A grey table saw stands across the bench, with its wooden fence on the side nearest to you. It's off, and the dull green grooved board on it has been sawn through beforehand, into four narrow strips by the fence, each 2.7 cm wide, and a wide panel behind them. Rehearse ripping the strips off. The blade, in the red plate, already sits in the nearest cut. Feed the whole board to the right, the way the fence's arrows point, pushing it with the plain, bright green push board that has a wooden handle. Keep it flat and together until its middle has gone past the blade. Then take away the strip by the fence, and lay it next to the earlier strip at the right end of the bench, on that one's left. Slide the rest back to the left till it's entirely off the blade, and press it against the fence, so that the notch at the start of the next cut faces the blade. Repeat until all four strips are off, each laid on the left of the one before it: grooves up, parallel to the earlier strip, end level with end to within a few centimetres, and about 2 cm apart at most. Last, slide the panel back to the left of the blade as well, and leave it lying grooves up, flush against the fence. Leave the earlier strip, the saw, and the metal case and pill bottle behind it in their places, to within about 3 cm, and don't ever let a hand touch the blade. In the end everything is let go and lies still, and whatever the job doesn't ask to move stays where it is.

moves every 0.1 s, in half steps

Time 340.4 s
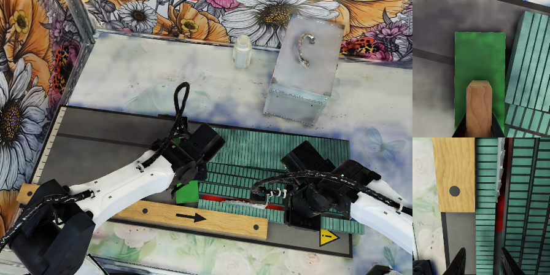C564 R542704296478597502514501599037 L483710330495592539600502508020

R492526510 L498492500503496493490
R495518507 L484486503501496496490
R499518504 L474484503
R500516502 L476482500
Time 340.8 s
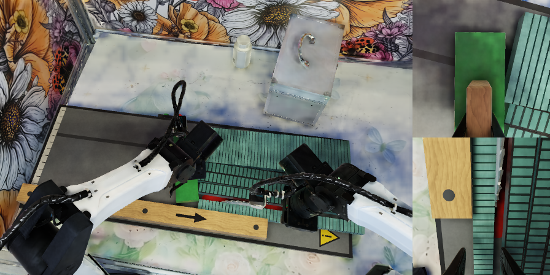C564 R541706297477597504515500599037 L483709331498593538600499508020

R500510502 L474478503
R500508502 L474478503505498503490
R500508500 L474476505505498505490
R502506500 L472474505505496507490
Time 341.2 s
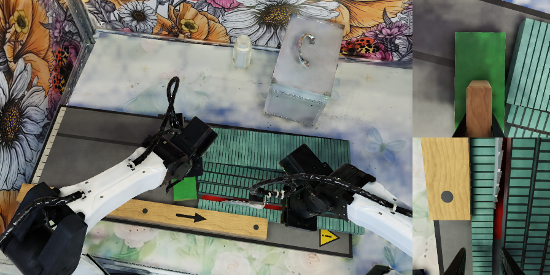C564 R541707297476597504515499599037 L482708331499593537600498508020

R502508500 L475470507505496505490
R502506500 L477464510507496505490
R502504500 L480462512509496503490
L481466507509498503490
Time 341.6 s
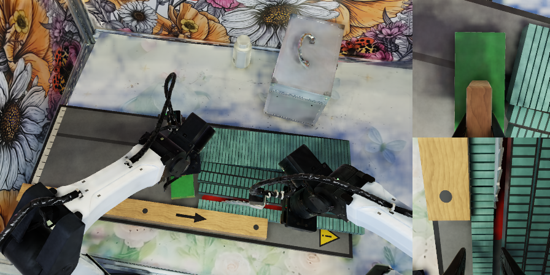C564 R541707297477597504516500599037 L480707332499593537600498508020

L483472505507498503490
L484476503507496505490
L484478503507496505490
L484478503507496505490
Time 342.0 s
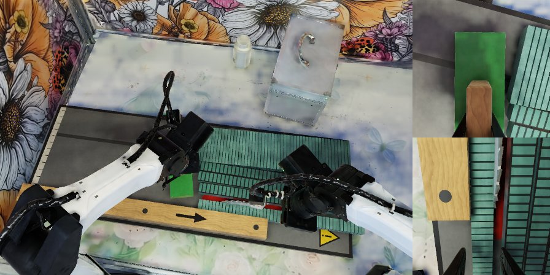C564 R541707297477597504516499599037 L480706332499593537600498508020

L484478503507496505490
L487480504507496505490
L489484506507496505490
L491492506505496503490
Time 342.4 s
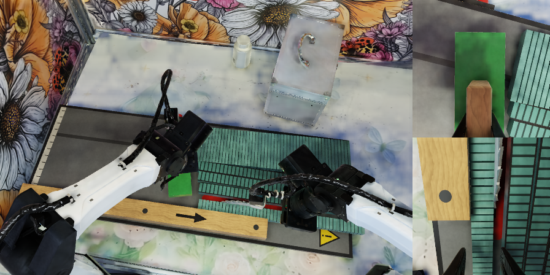C564 R541707297477597504516499599037 L479703333498592539600499508020

L492498503
L496502501
hold
hold
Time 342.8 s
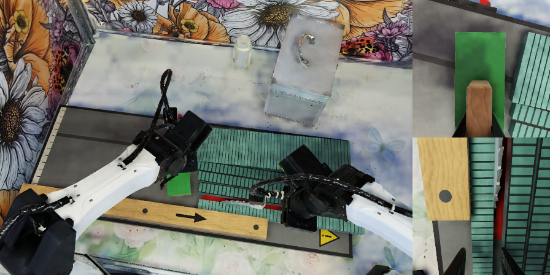C564 R541707297477597504516499599037 L478703333497592540600500509020

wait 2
R498512500
R498522500
R496530503
R497530505
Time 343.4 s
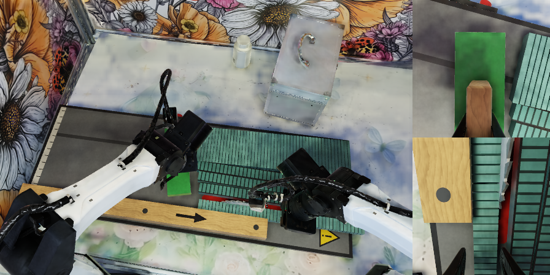C564 R542711296478597503515501599037 L478703333497592540600500509020

R495526505
R497526505
R495516505
R495508507
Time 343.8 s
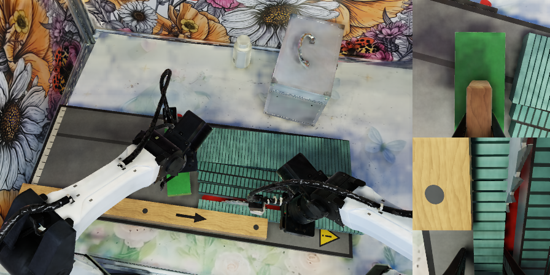C564 R542715296478598503515501599037 L478703333497592540600500509020

R494500509
R494498509
R494498509
R494498509
R494498509503500504462
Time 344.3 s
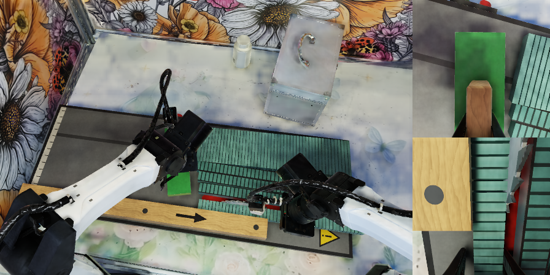C564 R542715297478597504516500599031 L478703333497592540600499509020

R493498507502500502462
R494500499498498502475
R494498499498498502474
R496498499498498502474
R499470494
R502442489
R506412491
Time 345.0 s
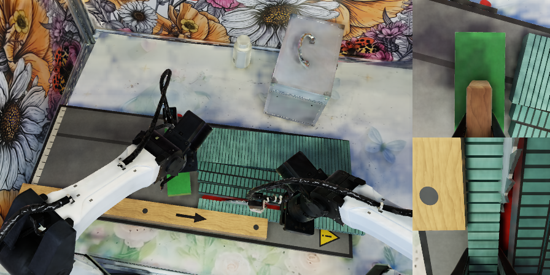C564 R542713297479598504516500599026 L478703333497592540600500509020

R509388492
R510394488
R530404484501494506490
R554416482501494504490
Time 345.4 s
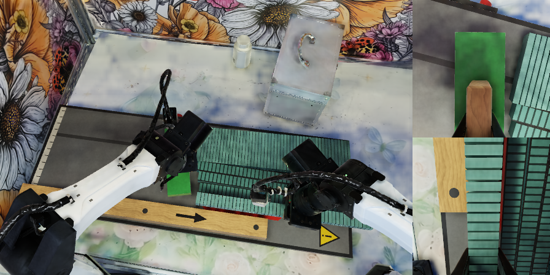C564 R543700297476597504515500599026 L478703333497592540600500509020

R579442476
R588462470
R590478470500496498490
R592492469498500498490
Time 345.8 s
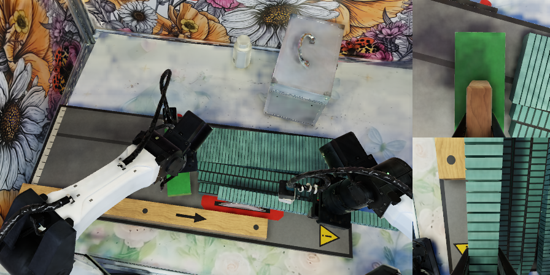C564 R556695297475597506518498598026 L478703333497592540600500509020

R591496474496508499490
R588496478498512498490
R584494483500520500490
R581494487500526500490
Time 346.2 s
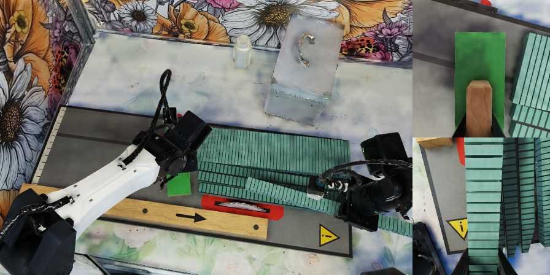C564 R570695297477597509532499595026 L478703333497592540600500509020

R580496494498534500490
R577498500498538500490
R574500507498540502490
R574500515498544502490
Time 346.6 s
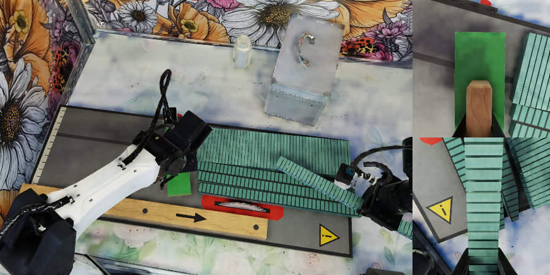C564 R584696299480597513554500584026 L478703333497592540600500509020

R574496517500546502490
R575488521504548499490
R577484523506550499490 L505486505498508502490
R582482526508550497490 L508472511496516503490
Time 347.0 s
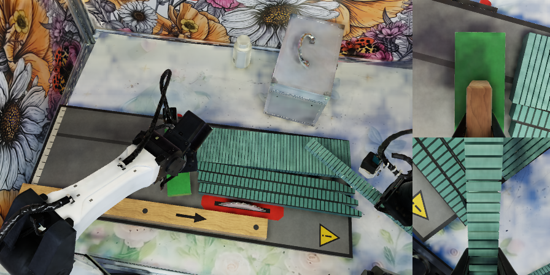C564 R596697302483597517574501567026 L478703333497592539600500508020

R586484525506552497490 L534466510496520503490
R589486523503552495490 L563462513498520502490
R591484522503554495490 L585476507500516502490
R593484522503554493490 L589494498499514506490
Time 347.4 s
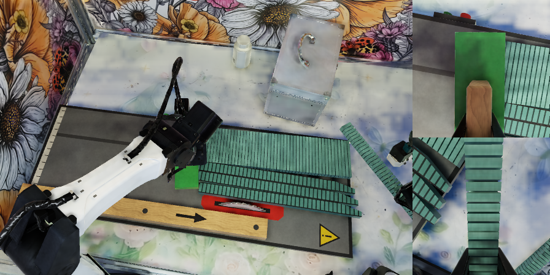C564 R609698305488597521589501545026 L487697335501592540600499500020

R595484521503554493490 L584506493497510507490
R595484521503554493490 L579504496499506506490
R597484521503554493490 L577500500501504506490
R597484519503554493490 L579496500503504506490
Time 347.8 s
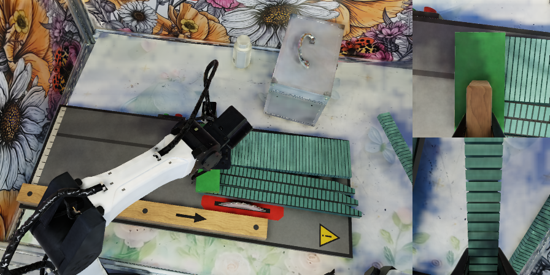C564 R623699309494597522598502520026 L500699333503592538600499494020

R599484521505554493490 L579498500503504506490
R601484520505556493490 L577500498503502506490
R596496523504552491490 L577502498503502508490
R590508524504548491490 L577504496503504508490
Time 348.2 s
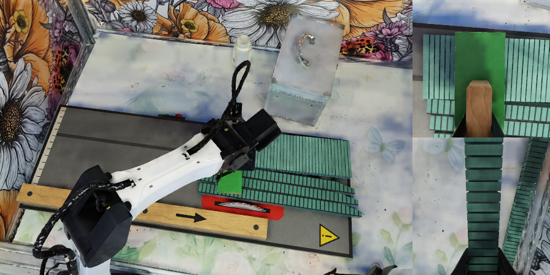C564 R636701312500597524600502495026 L514698332505592538599498490020

R568532518503536491490 L577504496503504508490
R551548511503526493490 L574504495503504508490
R536558506503516491490 L575506497503504508490
R524562498503510491490 L571510497503504508490
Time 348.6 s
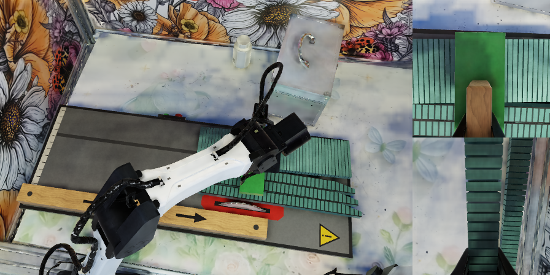C564 R641711314502597523599502485026 L528699331508592538599498486020

R520542496501508492490 L548510497503502508490
R522530500503506491490 L530516499503500506490
R525522502504506489490 L516518499505500505490
R520524498503504491490 L517518503507500503490
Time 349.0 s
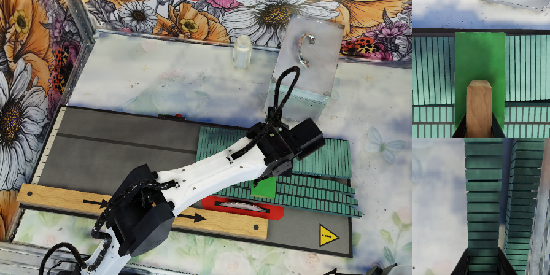C564 R641719315503597524599501484026 L534700330509592538599497484020

R513524496501504494490 L519518505506500501490
R515512495499504494490 L516516507506500501490
R515506495499504494490 L509524506505498505490
R513506494499504494490 L503528504503498508490
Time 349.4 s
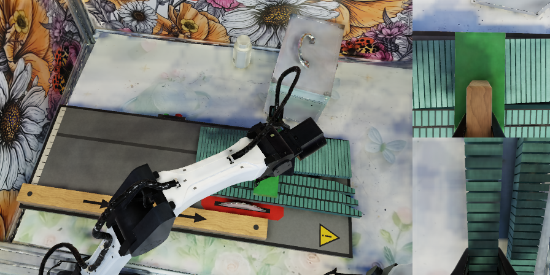C564 R641722315503597524599501484026 L535700331510592539599496484020

R510510490499504496490 L500534500503498508490
R506512489497504496490 L498536498504500509490
R506512489498504498490 L496536499504500509490
R508506490497504496490 L498530498503500508490
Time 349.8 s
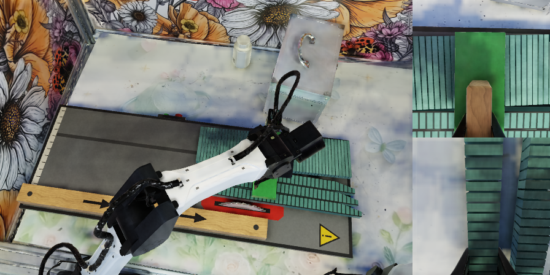C564 R641725314503597524599501484026 L534703330509592538599497484020

R511502492497504496490 L500524500503500508490
R511498492497504496490 L500520502503500508490
R511496492499504496490 L502516502505500507490
R511494492499504496490 L502516502505500507490
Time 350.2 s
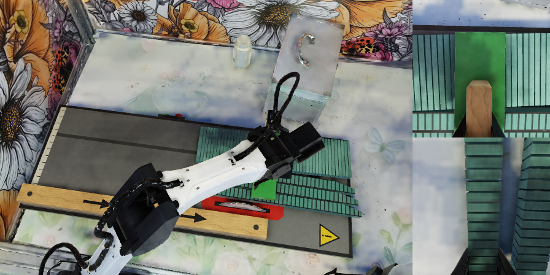C564 R641726314503597523599501483026 L534704330509592538599497484020

R511494492499504496490 L502516502505500505490
R509494492 L500516502503500506490
R507494493 L498512502
R503494495 L496506503
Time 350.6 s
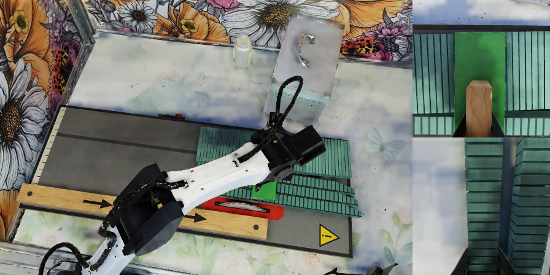C564 R642726313504597523598500482026 L535706330507592539599500484020

R502494500
R500492502
R500492502
R500492502
R500492502
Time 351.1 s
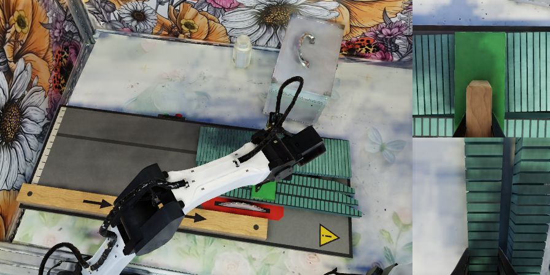C564 R642726313504597523598500482026 L534706330506591540599500484020

R500494502
hold
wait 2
R498508500 L500500498
R500516498 L500502498
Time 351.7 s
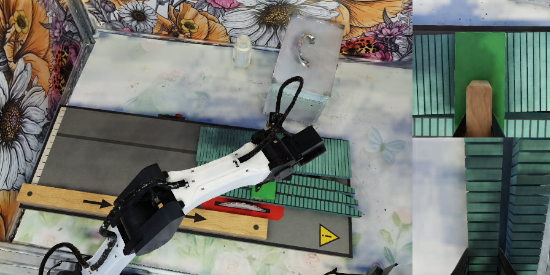C564 R642725313505597523598500482026 L534706330506591540599500484020

R500516498498500500514 L500502498500500500529
R500514500498500500509 L500502498500500500529
R502510502500500500508 L500502498500500500525
R500510500 L499504494
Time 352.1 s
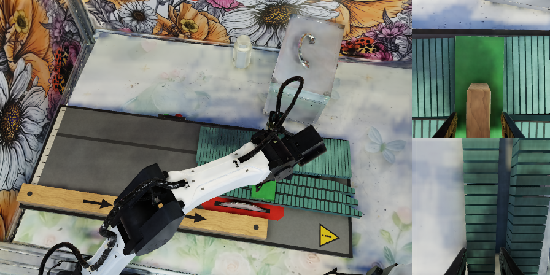C564 R643726314506597524598499482035 L535705331507591542599500484048

R500512498 L499506492
R495512497 L497506492
R495512497 L497506492
R493480493 L490480490494500503500
R492450491 L483454487493500505500
R490410490497500505500 L482414491494496501500
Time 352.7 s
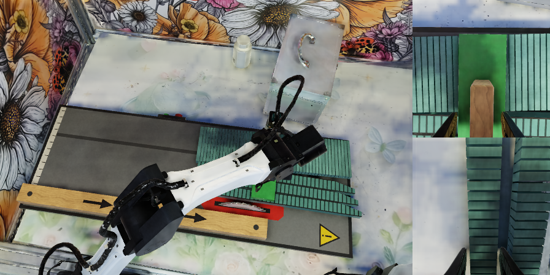C564 R642724313504597523598500481035 L534703331505591541599501485048

R493376493 L485382497497492494500
R483374497 L468400502494482489500
R466392494 L447430499492474487500
R455418490493500507500 L435460500490470488500
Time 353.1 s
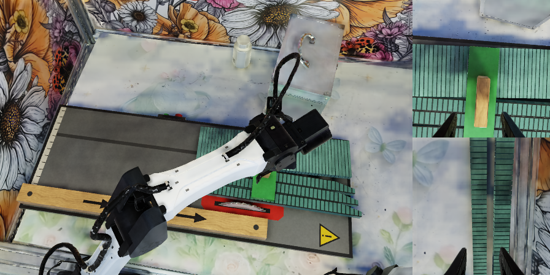C564 R642704315507596526598498481035 L532689331508591542600495492048

R438436493495500507512 L427484513487462484460
R428444497499500504512 L427500521486456480460
R416458499500502502507 L429510535486450478471
R413472499 L435510546488448476494
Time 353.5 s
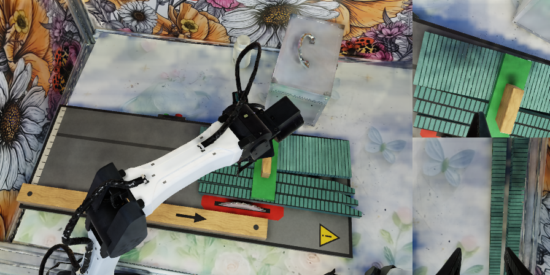C564 R632696316506596528599498483046 L518690335503593538598490515000

R411490500500504502500 L442508553489448475500
R415498503500506502500 L442508551489448475500
R418498507504506501500 L442510551488450476500
R421494510506508499500 L442512549488450476500
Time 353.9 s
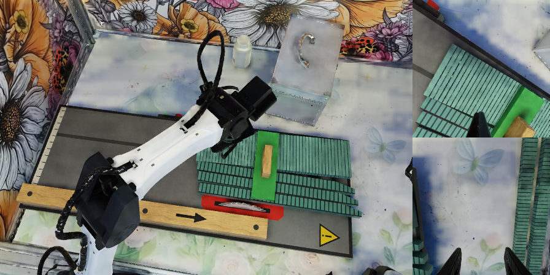C564 R617695317505596529599500484046 L508693345502594534589483542000

R423492512506508499500 L442520549488450478500
R423492514506508499500 L443530547486450480500
R425494513506510499500 L444528549486450478500
R425496511506510499500 L444530553486448478500
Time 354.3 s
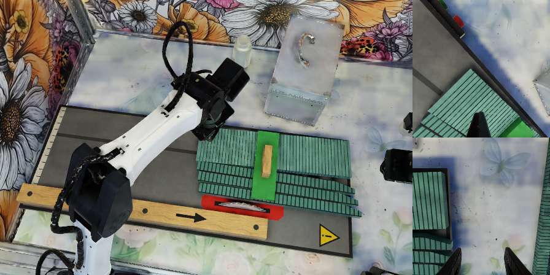C564 R602694320504595531599501486046 L497694353502595532573477564000

R427494511508510499500 L443534555484448479500
R427492511508510499500 L443538555482448481500
R428492515508510499500 L444536553482450481500
R426494517508512497500 L444530551482450481500
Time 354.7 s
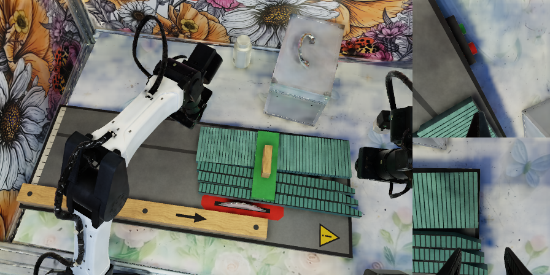C564 R588693321503594533599502487046 L486698363502596528551475582000

R426496519506512497500 L441528545482450481500
R427496523506512497500 L439530544480450481500
R429494525506512497500 L443540545481454483500
R428488529508512499500 L450546550481458485500
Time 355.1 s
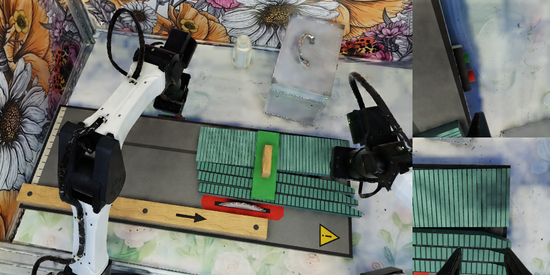C564 R574694322503594533599501487046 L476701372503597524526476593000

R424482530512510498500 L475556543482472491500
R424482530512510498500 L494562536482484493500
R424484528511510496500 L506550513485494495500
R426486528509510496500 L504532499487498496500
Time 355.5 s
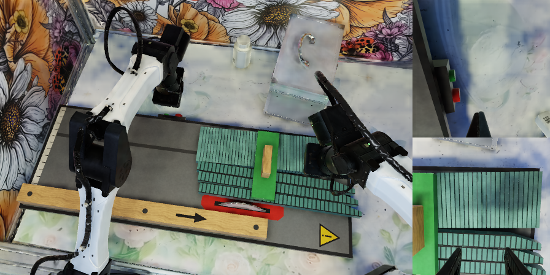C564 R560693324503594535599501488046 L474708379503598521517479596000

R425486526509510496500 L504518489489500496500
R427488521509510496500 L503510493491500497500
R428488519507508495500 L505512493491500497500
R432490518507508495500 L503512493491500497500
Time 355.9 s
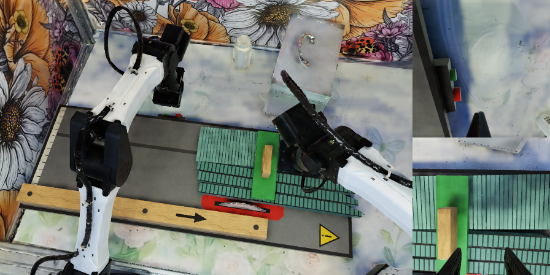C564 R546692327503593537599502487046 L474707379504598520516480597000

R456490516505508493500 L503516491491500497500
R464496515507508493500 L501516492494500499500
R470498516507506493500 L499508496
R466500516507504495500
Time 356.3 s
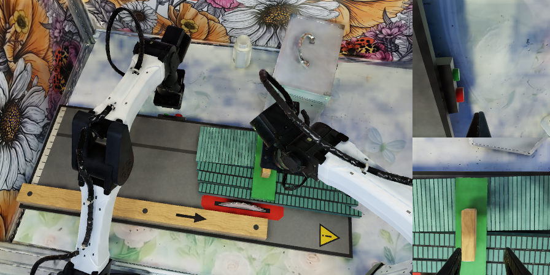C564 R538692328504592539599502486046 L474709378505598517516482597000

R469500518507504495500
R482504515505504495500
R491508516505504495500
R496512513505502495500
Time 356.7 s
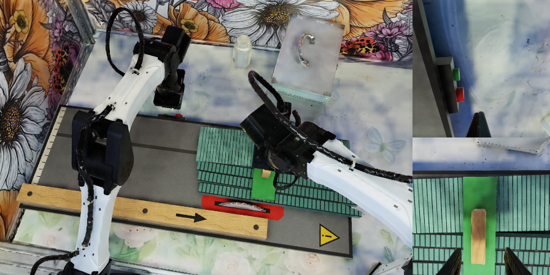C564 R535694329504592539599501485046 L474709378505598517516482597000

R498516513507502495500
R498520513505502495500
R501526508503502493500
R501524508503500493500
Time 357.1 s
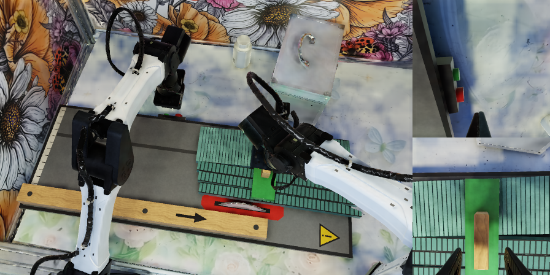C564 R534695329504592540599502485046 L474709378505598517516482597000

R503518506503500493500
R503514506503500493500
R503510506503500493500
R503510506503500493500
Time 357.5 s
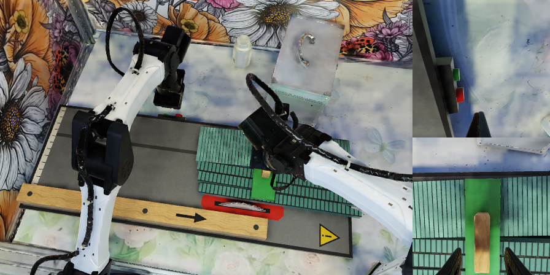C564 R534696330504592540599503485046 L474709378505598517516482597000

R505510505503500491500
R505510503501500494500
R502506502
hold
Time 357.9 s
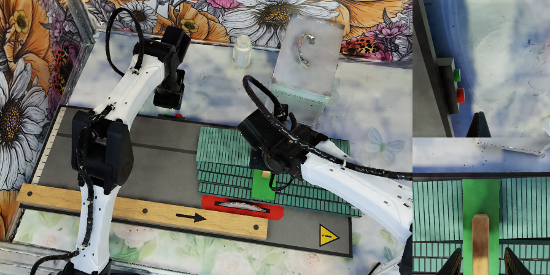C564 R535697330506591540599500485046 L474709378504598517516483597000

hold
hold
R496512503
R493526505502500502500
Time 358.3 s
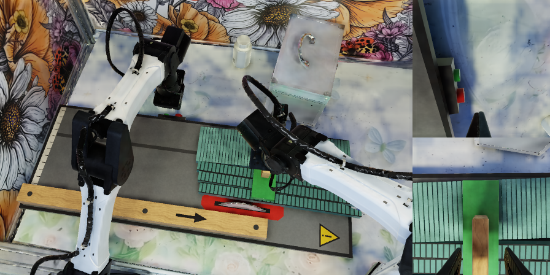C564 R534698330506591541599500485046 L474709378505598517516483597000

R491540504
R492544503
R492536503
R495530505503502504500
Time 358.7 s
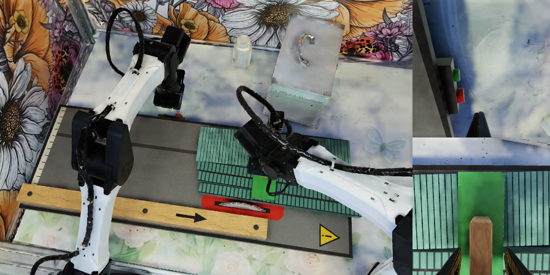C564 R534705330507591540599499485046 L474709378505598517516483597000

R495516505
R495506505
R494500503500502502493
R496498503500502502493
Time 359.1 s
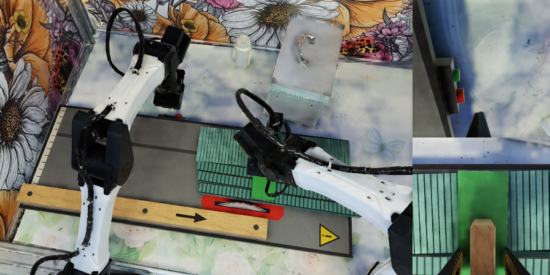C564 R534707330507591541599499485042 L474709378505598517516483597000

R498498500500502502495
hold
R498496502
hold
